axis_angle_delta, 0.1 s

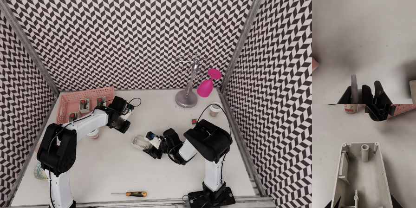R 286 -49 23, 43 77 -47, 87 -49 1, 56. L 396 66 64, 31 -18 -93, -62 -78 -6, 27. Camera -147 -36 874, 64 -9 -76, -14 -99 0

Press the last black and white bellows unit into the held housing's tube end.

right gripper: 1.5
left position: 0.8 -0.2 -2.1; rotation: -0.37 -0.93 -0.06 1.4; gripper: 0.0
